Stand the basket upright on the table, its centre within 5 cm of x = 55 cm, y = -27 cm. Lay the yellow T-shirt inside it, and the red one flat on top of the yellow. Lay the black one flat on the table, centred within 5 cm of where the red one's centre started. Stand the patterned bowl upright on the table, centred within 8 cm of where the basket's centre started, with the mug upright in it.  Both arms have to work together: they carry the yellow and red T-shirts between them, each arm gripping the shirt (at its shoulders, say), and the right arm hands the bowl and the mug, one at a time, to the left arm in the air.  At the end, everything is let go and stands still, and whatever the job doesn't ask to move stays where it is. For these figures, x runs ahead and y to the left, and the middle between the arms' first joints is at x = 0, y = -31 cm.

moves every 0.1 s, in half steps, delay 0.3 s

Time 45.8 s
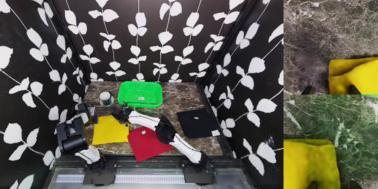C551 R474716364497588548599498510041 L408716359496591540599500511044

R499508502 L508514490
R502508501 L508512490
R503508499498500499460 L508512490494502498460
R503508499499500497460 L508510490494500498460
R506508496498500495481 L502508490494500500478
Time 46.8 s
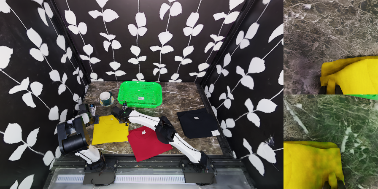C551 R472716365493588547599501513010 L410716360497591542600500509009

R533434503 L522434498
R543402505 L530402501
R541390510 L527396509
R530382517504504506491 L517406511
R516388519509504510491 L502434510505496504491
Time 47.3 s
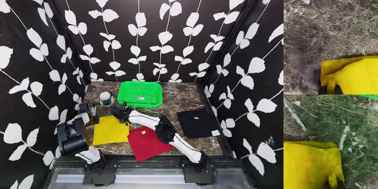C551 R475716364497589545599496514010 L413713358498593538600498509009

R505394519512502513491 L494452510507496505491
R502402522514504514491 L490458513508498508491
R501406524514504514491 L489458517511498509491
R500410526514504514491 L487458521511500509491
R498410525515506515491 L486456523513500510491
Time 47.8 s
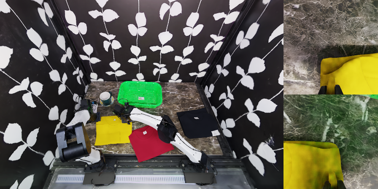C551 R479712363501591541599493515010 L417706357501594535599496510009

R498414525515506515491 L487460521512500507491
R497428523513504512491 L486470518512500507491
R499454517510504508491 L488484514508500506491
R501482509506502502491 L491496507
R503504503 L494500504
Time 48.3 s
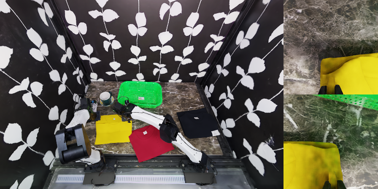C551 R479703365496590544599498514010 L417702359499592538600497509009

R503510503 L495502502
R503508503 L495502502
R503510503 L496502500
R504508502 L496502498
R504508500 L498504499
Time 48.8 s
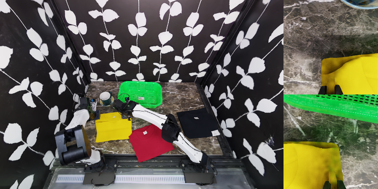C551 R478700366494589546599500513010 L416701360498592540600499509009

R504508500 L499504497
R504506500 L499504497
R505506498 L499504497
R505506498 L499504497
R508474497508504497491 L503472499506500500491
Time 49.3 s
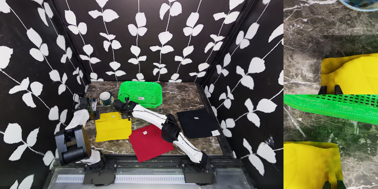C551 R478700366494588546599500513010 L416700360498591541600499509009

R510444496516506498491 L506442502517502501491
R518388494529510499491 L510386506533504503491
R521336491539514505491 L514342512549508503492
R535302495544516508491 L527318524555510503492
R544288499546516508491 L536314532558510502492
R577316512541516506491 L572338547550512499492
R605348524536516502491 L601362559543512496492
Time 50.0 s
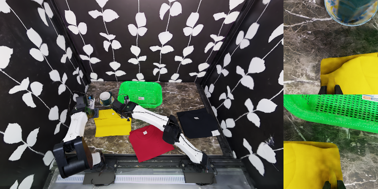C551 R480680365497577563600497508010 L418678361497579561600500505009

R631376539532514502491 L625382569537508494492
R634380553532510507491 L628386577535502495492
R624386566532506511491 L622392587535498495492
R614386575536504513491 L613400594534494497492
R590406598532500511491 L591422611531490498492
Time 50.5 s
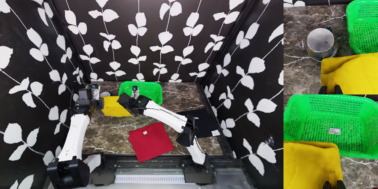C551 R504657370507564577600493498010 L442654372508563577600499491009

R572426618528498510491 L574438626529488499492
R551448644527496509491 L553458645524486499492
R537466656521492511491 L543472654522486500492
R525490649517492511491 L529492640517486501492
R514512640513490510491 L519506622515484500492
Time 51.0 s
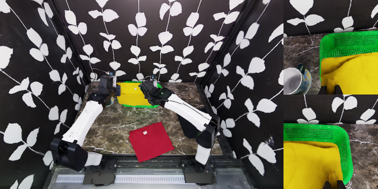C551 R524646387510554584599493492010 L462645392511553584599499487009

R499544592506490511491 L504540575506484500492
R488564556501490513491 L493566543500484500492
R482588527495490513491 L486590518495486502492
R479612519489492511491 L485614509490486504492
R482620534486494507491 L487624527488486508492
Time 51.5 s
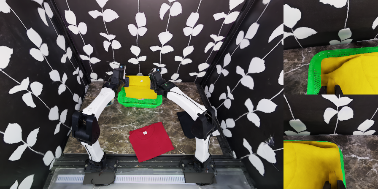C551 R532655406511554584599493492010 L470654412511553584599499487009

R485624552486496503491 L487620542488486513492
R489614580490496498491 L489606569496488516492
R491602596494496493491 L490592587501490520492
R491584606500494489491 L487578599508490523492
R493574607505494487491 L486570602511492526492
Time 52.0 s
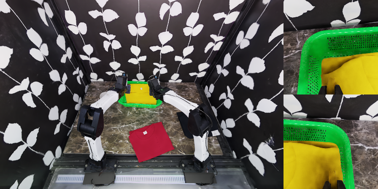C551 R532682411514564576599486493010 L470682416506565576599503489009

R492568592505492487491 L485562585512492524492
R492566577506492485491 L484562571512494524492
R489568552503490486491 L484572543505494519492
R488582534499490487491 L485584526499496519492
R490570524498490490491 L485572515498496516492
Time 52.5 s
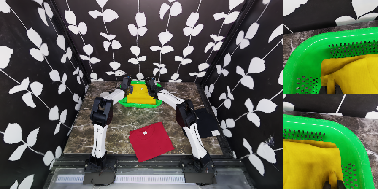C551 R533695427520562576597478492010 L471694432498561579599513492009

R493548523501492492491 L486546514502496516492
R493522521502494494492 L487524512503496514492
R494510519502494496492 L485512509504496512492
R495508517502494496520 L486508507502498512520
R496508516502494496520 L487508505502498512520
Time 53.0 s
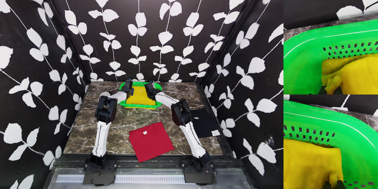C551 R532707429522562575596473494009 L470706435495562578598517492009

R494510515501494498516 L489510506501498509515
R475512513500488504500 L507512503
R460514507500486506500 L525514502500508500500
R464514504499486508500 L526514500500508500500
R466506503501488509500 L525512502500506500500
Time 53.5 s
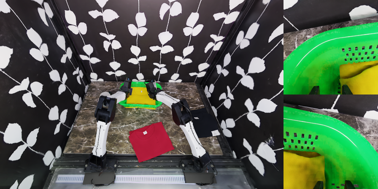C551 R537706431528560575594468490028 L465705436488561578597523497027

R473500502501492509500 L522510500
R481496503503494508500 L516506502
R488496502 L513500501
R492496499 L510498502
R497500497 L508498501
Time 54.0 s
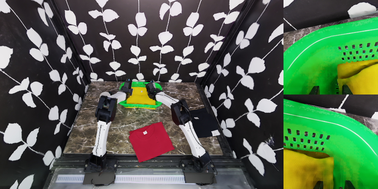C551 R534708432523561576595470495028 L466707436488561578597524496027

R500500496 L508498501
R500502494 L506498500
R502502494 L504498500
R502500496
R501494498
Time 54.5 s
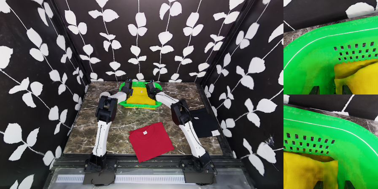C551 R533708432521561577596472495028 L467707436489561579597524495027

R502490501
R502490501
R502490501
R502492501
R502492501
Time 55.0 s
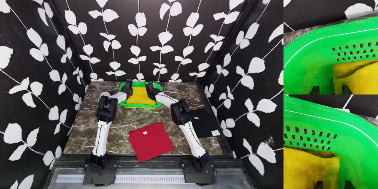C551 R533709432522561576596471496028 L467707436489561579597524495027

R502492501
R502492501
R502492501
R502492501
R500468494 L499478493
R501442487 L500454485
R502408464499500502500 L499420465498500499500
R503384445497500501500 L501384444497498497500
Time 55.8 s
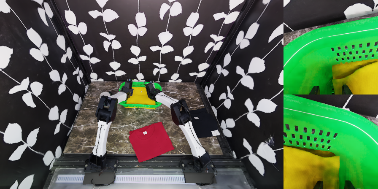C551 R533708431522561576596471496028 L467707436490561579597523495027

R508396406488496504500 L508374408494492493500
R512420375480492507500 L513384380489486489500
R520458342468488509500 L514426346480480490500
R518480330463484511500 L510460324472474490500
R516496325462482514500 L501480314467470491500
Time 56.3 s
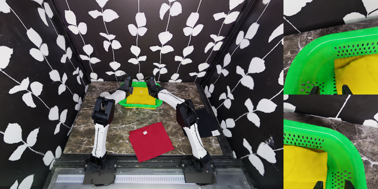C551 R534688420519563576596473499028 L470690426492562578598519495027

R514506324461482516500 L496482310468468489500
R516532325461482516505 L492490310470466490500
R517552327459482516505 L492500310472466490500
R519576328459482516508 L490524314473468493506
R518586330460484514505 L488542313474468496506
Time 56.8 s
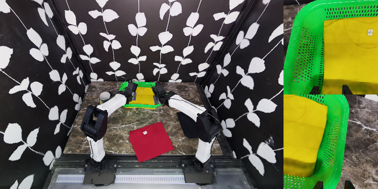C551 R539682386506576564597480514030 L477683394491574566600508504027

R515586337462484514507 L487552315475468498506
R511578347465486516505 L488550320477468497500
R508560382471490514505 L485546325482468497506
R502546410478492512500 L482544328484468498500
R496526453484498508500 L481542336484468498505
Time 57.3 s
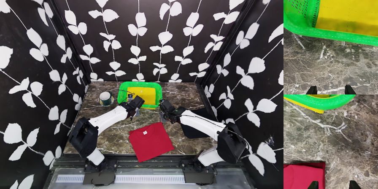C551 R545695352494588546595491529042 L483690358491585552599502514035

R494518474487500505500 L480540345486468498500
R494510489490502504500 L475532377487470501500
R496510490492502503500 L470524405488472502500
R497510492493502501500 L466510447492478503500
R497510492493502501500 L461504473495484507500
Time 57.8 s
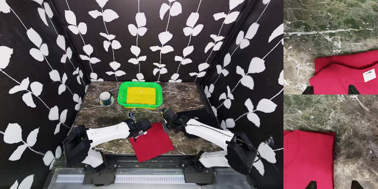C551 R546699342488591540595498533044 L489699327493590542597497523042

R499510493494500500500 L461500484498490510500
R500510494 L461498488497494512500
R502508494 L461498488497496512500
R502508496 L463498489497498512500
R503506497 L467498491497500512500
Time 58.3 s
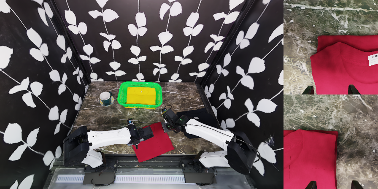C551 R545700341487591538595500532044 L488701322492592539594494533042

R503502499 L476500495498500510500
R501500498 L484500498499500508500
L492500499
hold
hold
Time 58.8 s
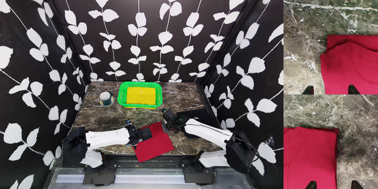C551 R545701341488592537595499532044 L485701320488592537594499533042

L500500504
L500500504
L503500503
hold
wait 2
R497516512 L498518510
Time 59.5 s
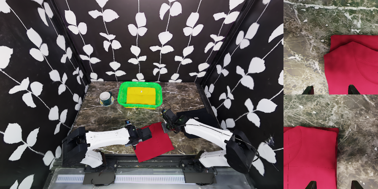C551 R545701341488592537595499532044 L484701320487592537594500533042

R494532519 L494536515
R487560531 L488562523
R484578539 L488578534
R486576540 L498574536
R488560540504500506500 L510562534503504493500
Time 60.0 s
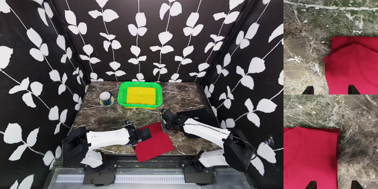C551 R544705342489593536595499532044 L482705321485592537594501534042

R486532533508498508500 L519538527504506491500
R487516525508498508500 L519522521504504491500
R495512513505498504500 L516514513503504493500
R502512505 L510512506
R506512502 L506512502
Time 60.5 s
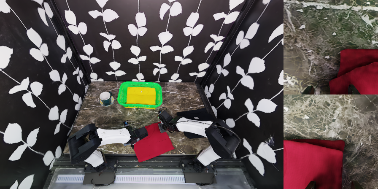C551 R542715348489592537595499532044 L480716326485591538594501535042

R506512500 L504512500
R507512499 L503512497
R507512499 L503512497
R507512499 L502510496
R508512497 L502510496
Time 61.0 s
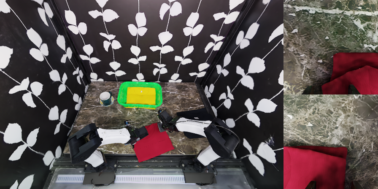C551 R541716348488592538595500532044 L481716327487591540594499534042

R509512495497498497460 L500510494496502500460
R509510493497500497460 L500510494496502500460
R509508493495500496478 L492508488492500503480
R505508487494500498491 L490510487493496501491
R505508487494500498491 L490508487493496501491
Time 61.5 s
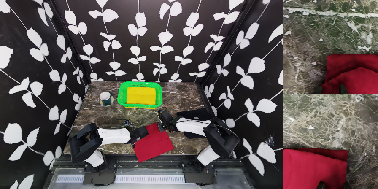C551 R541716350486591539594500533010 L482716328489590542595497532010

R505508489494500498491 L489508489493496501491
R504488491494502498491 L489486491495496502491
R503466493494502498491 L488466493495496502491
R499434497 L485434494495496502491
R497404503 L485404500
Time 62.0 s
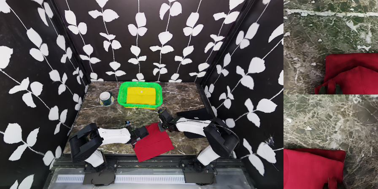C551 R541716350486591539594500533010 L482716328489590542595498531009

R496396509 L482400508
R495404513507502503491 L480410511505496504491
R497432512507502503491 L479440509506498507491
R497450512507502503491 L481456509508498508491
R497458514511502505491 L482464512510498506491
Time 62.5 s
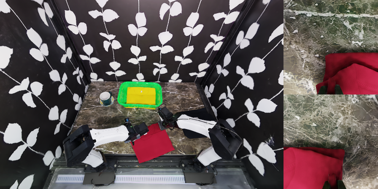C551 R541707348488594533594500534010 L482706327490593535595498532009

R496458516512502503491 L483464515511498505491
R496456520514502503491 L483464515511498505491
R496458520514502503491 L483464515511498505491
R497462518514502503491 L483468515511498505491
R498472516512502503491 L486478514510498506491
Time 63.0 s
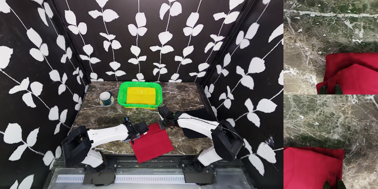C551 R541705347488594531594500534010 L482705326490594534595499532009

R501486513509502499491 L487490510508498508491
R502494510505502498491 L491496507506498507491
R503498508 L491498505
R504500506 L492500503
R506502502 L496502500
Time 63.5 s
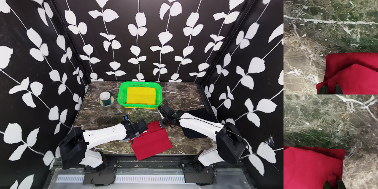C551 R540701349486592535594502534010 L481701328489592537595498533009

R506504500 L496502498
R506504500 L496504498
R506504500 L497504497
R506504500 L497504497
R506504500 L497504497
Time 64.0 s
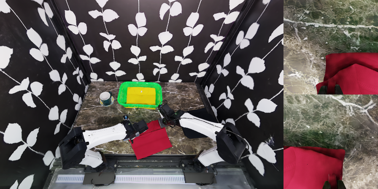C551 R540700349486592537594501534010 L481700328488591539595498533009

R506504500 L497504497
R506504500 L497504497
R506504500 L497502497
R506504500 L497502497
R502478505504506500491 L492476510502504501491
R499452513509510499491 L487452525507508503491
R493406523518516503491 L479406550516516504491
R488370530526522506491 L469370570523520507491
